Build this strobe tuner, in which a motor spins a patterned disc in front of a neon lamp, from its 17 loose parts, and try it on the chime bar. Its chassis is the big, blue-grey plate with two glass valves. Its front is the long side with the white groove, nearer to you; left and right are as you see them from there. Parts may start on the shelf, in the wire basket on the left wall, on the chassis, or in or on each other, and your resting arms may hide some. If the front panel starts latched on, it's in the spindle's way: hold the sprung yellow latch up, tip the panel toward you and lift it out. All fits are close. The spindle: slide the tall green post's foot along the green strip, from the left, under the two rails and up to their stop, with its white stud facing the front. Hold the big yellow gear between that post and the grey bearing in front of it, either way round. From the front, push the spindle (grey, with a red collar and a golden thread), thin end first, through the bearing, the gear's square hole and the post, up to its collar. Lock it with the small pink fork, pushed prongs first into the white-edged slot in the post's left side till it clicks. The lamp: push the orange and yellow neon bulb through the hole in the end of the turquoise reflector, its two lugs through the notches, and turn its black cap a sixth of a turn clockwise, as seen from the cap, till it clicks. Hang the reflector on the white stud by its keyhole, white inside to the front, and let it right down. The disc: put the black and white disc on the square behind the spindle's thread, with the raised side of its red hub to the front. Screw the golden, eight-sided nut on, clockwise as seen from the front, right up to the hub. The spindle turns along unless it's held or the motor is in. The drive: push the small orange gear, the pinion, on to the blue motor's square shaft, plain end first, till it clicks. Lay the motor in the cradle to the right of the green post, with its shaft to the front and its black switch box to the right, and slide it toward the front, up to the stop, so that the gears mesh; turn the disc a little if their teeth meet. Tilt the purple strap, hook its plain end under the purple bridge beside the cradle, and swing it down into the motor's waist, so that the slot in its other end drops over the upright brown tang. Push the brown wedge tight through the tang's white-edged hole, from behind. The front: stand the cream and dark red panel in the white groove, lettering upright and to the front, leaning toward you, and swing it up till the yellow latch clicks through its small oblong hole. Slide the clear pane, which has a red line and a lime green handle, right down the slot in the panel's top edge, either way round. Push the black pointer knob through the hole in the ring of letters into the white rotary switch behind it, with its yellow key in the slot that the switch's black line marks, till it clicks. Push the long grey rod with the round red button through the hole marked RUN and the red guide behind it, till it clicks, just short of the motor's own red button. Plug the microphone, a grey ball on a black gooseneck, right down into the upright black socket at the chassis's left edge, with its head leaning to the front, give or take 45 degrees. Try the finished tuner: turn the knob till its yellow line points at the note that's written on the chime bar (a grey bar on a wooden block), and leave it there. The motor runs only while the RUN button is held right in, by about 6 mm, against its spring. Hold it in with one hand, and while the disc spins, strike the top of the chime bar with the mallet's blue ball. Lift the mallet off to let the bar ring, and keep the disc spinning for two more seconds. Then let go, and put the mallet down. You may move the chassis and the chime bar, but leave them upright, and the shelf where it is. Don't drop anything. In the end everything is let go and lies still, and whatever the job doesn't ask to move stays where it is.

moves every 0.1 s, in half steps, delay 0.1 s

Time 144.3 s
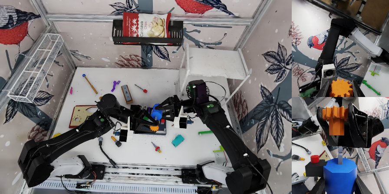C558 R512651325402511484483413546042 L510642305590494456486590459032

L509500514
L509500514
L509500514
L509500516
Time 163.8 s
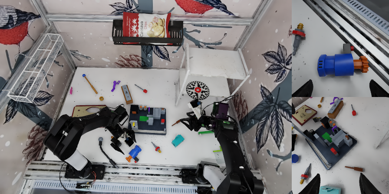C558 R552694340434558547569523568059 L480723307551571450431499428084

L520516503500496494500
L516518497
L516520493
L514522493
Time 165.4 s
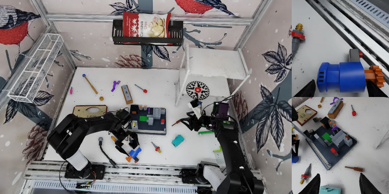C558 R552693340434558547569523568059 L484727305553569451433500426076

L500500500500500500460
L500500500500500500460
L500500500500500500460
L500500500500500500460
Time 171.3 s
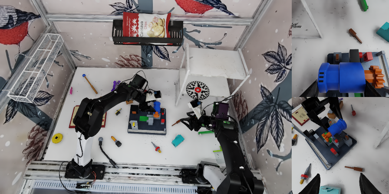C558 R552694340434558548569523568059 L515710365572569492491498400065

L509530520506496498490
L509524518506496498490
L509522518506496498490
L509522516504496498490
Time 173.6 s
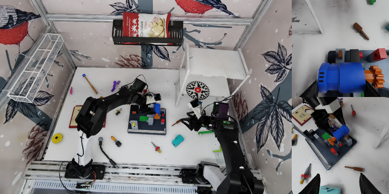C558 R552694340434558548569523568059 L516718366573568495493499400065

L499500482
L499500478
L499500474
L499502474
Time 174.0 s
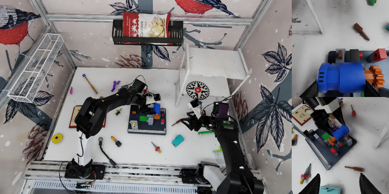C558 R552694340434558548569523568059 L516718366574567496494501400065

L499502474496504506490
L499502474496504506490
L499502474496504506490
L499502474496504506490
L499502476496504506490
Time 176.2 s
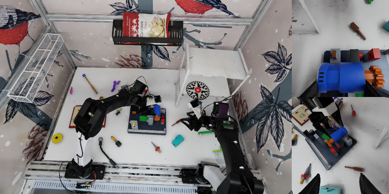C558 R552693340434558548569523568059 L516718364572569495493500400065

L500500500500500500517
L503492514506498496500
L501490518506496496500
L501490518506496496500
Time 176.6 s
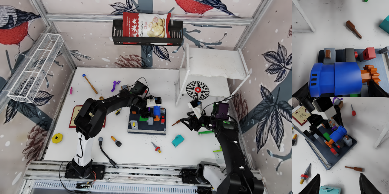C558 R552693340434558548569523568059 L516719361571570493492498400082

L491482519506496496500
L479472519506496496500
L469464516
L465460512
L476468507
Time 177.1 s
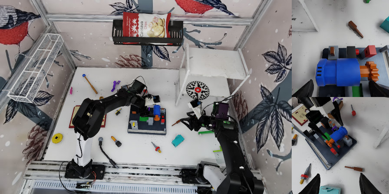C558 R552693340434558548569523568059 L513715363572569495493500400082

L486482505
L473488524498492504500
L454486547496480506500
L438478570498472508500
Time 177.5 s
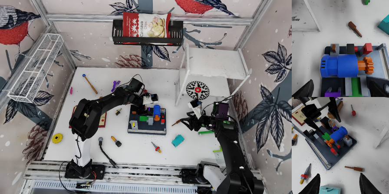C558 R552693340434558548569523568059 L509714364571570495495498400082

L433470584501466510500
L433468584501462512500
L436472578499462514500
L432478574497460514500
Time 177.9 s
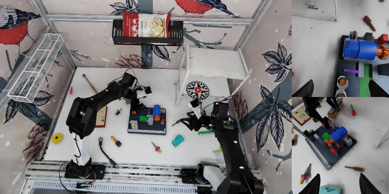C558 R552693340434558548569523568060 L499711375569572504510496401082

L428478576497458514500
L432484572497460514500
L428486572497458514500
L426490572497456514500
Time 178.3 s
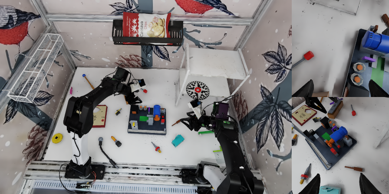C558 R552693340434558548569523568060 L491708383565575513525495403082

L432496566497460514500
L426500568497458514462
L422504570495456514462
L427508564495460514480
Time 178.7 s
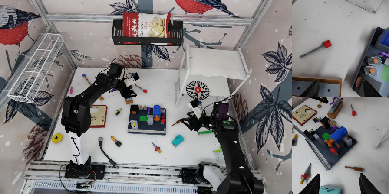C558 R552693340434558548569523568060 L481705391558578523542495409055

L422516566493456514500
L417524565493454514500
L425528558493458512500
L419528561493456512500
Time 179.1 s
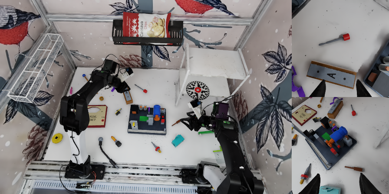C558 R552693340434558548569523568060 L470704399549581531559495420045

L415526565493454512500
L423524560495458512500
L417528561495458512500
L419530555495458512500
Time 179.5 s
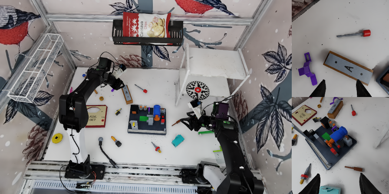C558 R552693340434558548569523568060 L461705405542583537571495430045

L423530552497460512500
L434526544497466510500
L446528543499472510500
L454528543498476508500
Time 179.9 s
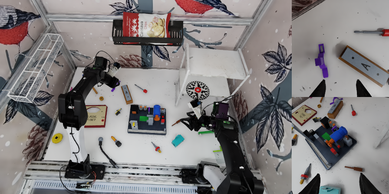C558 R552693340434558548569523568060 L453708409534585540580496441045

L458530540498478508500
L460530536498480508500
L464526534500480508500
L466524532500482508500
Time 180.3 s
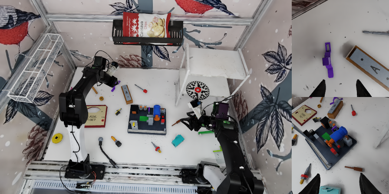C558 R552693340434558548569523568060 L449710412531586541584496446045

L466522534502482508500
L464524536502482508500
L466522536502484508500
L470518534504486508500
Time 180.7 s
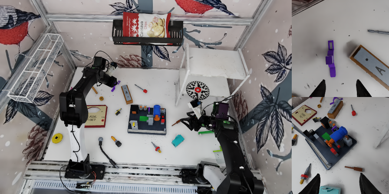C558 R552693340434558548569523568060 L447712413528587541586496449045

L476514531504488506500
L478512529504488506500
L478512529504488506500
L478510529504490506500
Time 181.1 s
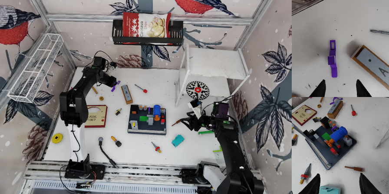C558 R552693340434558548569523568060 L447712414527587541587496450045

L481510523504492506500
L487506515502494504500
L494500508
L500498504
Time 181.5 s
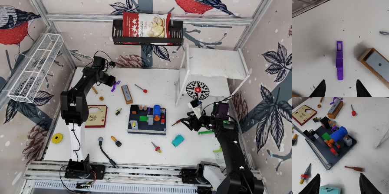C558 R552693340434558548569523568060 L444714416524587543589499454045

hold
hold
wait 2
L509524510502500498500
L515544519
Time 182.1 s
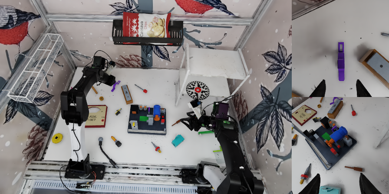C558 R552693340434558548569523568060 L444714417523587544589500454045

L517546517502500498500
L517552513
L517544513
L517532511
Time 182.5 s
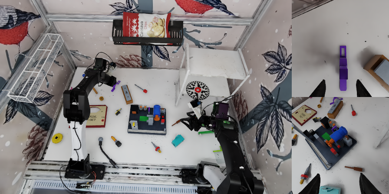C558 R552693340434558548569523568060 L445720421523586546589500455045

L514530507
L512520507
L508508508
L508504506
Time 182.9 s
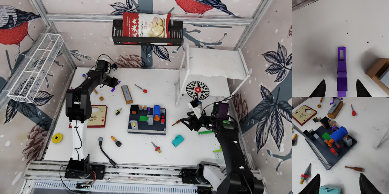C558 R552693340434558548569523568060 L446725421523586544589499455045

L508500504502502500480
L508498504502502500480
L508500502502502500490
L508500502
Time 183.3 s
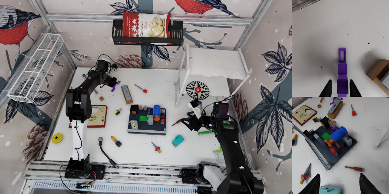C558 R552693340434558548569523568060 L446725422523586545589499455026

L508500502
L506502500
hold
hold
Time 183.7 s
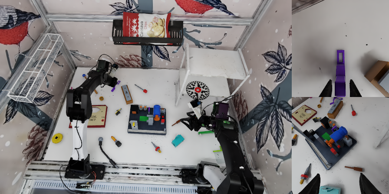C558 R552693340434558548569523568060 L447725422524586545589499454026

L498500500500500500475
L498500500500500500475
L498500498500500500488
L500500498500500500488
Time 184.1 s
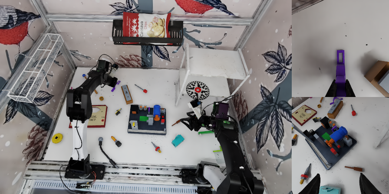C558 R552693340434558548569523568060 L447725422524586546589499454013

L500500498500500500488
L500478498
L500458498
L500458498
L500466496
L497482490
L497488488
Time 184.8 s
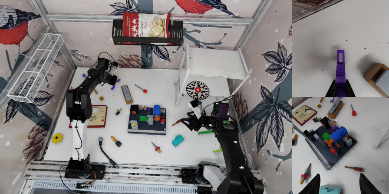C558 R552693340434558548569523568060 L447721423524586546589500454013

L500484492
L500482498
L500480502
L500480504
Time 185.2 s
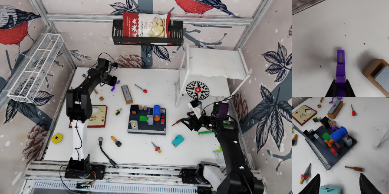C558 R552693340434558548569523568060 L447722421524587543589499454013

L500480504
L500482504
L500484504
L500490502
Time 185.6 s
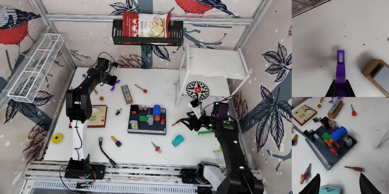C558 R552693340434558548569523568060 L447720422524586545589499454013

L500496502
hold
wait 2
L525482483504512494490
L548460461507524488490
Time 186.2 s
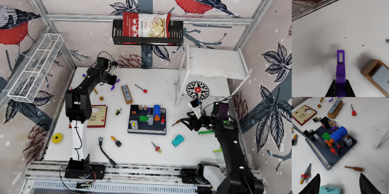C558 R552693340434558548569523568060 L447719422524586545589499454013

L565448446511532483490
L577446444513538479490
L572462456511534481490
L568476454509536479490
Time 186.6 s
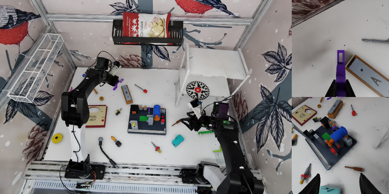C558 R552693340434558548569523568060 L456708414537581546581496442013

L569486450509536479490
L561490451507534482490
L565480450509534481490
L573474450513538479490
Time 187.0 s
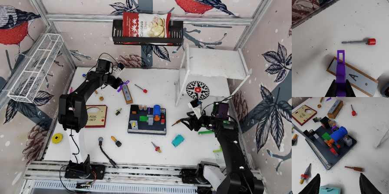C558 R552693340434558548569523568060 L464705407549576543572492431014

L565480452509534479490
L567484448509536479490
L569486446511538477490
L561492451509534481490
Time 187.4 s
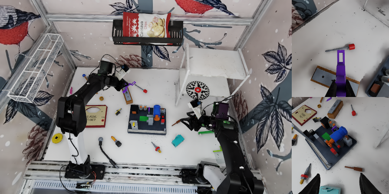C558 R552693340434558548569523568060 L474701400561569538560491420014

L567488448509536479490
L571486446511538477490
L561490449509534479490
L563492444509536477490
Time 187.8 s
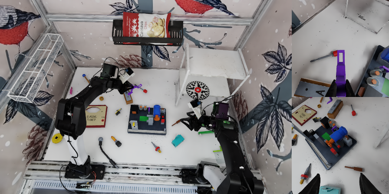C558 R552693340434558548569523568060 L483698392572562531546490412014

L567492442511538477490
L557496449509534479490
L563498442511536477490
L567496438513538477490
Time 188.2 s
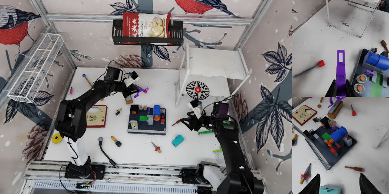C558 R552693340434558548569523568060 L492697385581555522532491406014

L557498445511534479490
L563498442511536477490
L565500440511538475490
L553504447509534479490
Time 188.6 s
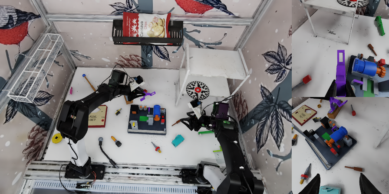C558 R552693340434558548569523568060 L501696378588546513517494402014

L551508449509532481490
L546514453507530482490
L542524454503530484490
L536530458501526486490
